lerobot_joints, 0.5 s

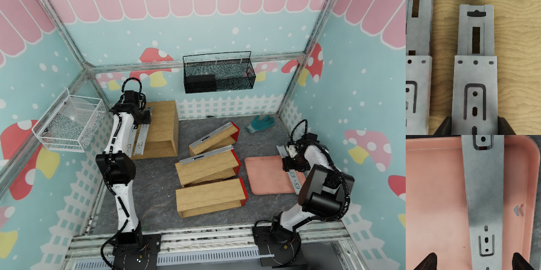R joints -28 92 63 -49 -1 -26, 283 -459 74, 18 -9 -98, -6 -99 8, 69. L joints 0 131 138 -63 2 0, 565 303 203, 55 -2 -83, 0 -100 2, 41. Camera -104 2 863, 63 -2 -77, -6 -100 -3
{"right_j1.pos": -28.4, "right_j2.pos": 92.0, "right_j3.pos": 62.8, "right_j4.pos": -49.0, "right_j5.pos": -1.4, "right_j6.pos": -26.1, "right_grip.pos": 75, "left_j1.pos": 0.2, "left_j2.pos": 130.8, "left_j3.pos": 138.2, "left_j4.pos": -63.2, "left_j5.pos": 1.6, "left_j6.pos": 0.1, "left_grip.pos": 44}

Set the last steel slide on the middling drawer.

{"right_j1.pos": -31.7, "right_j2.pos": 92.2, "right_j3.pos": 60.9, "right_j4.pos": -42.8, "right_j5.pos": -3.7, "right_j6.pos": -31.5, "right_grip.pos": 75, "left_j1.pos": 0.1, "left_j2.pos": 130.0, "left_j3.pos": 137.7, "left_j4.pos": -60.7, "left_j5.pos": -0.2, "left_j6.pos": -0.4, "left_grip.pos": 0}
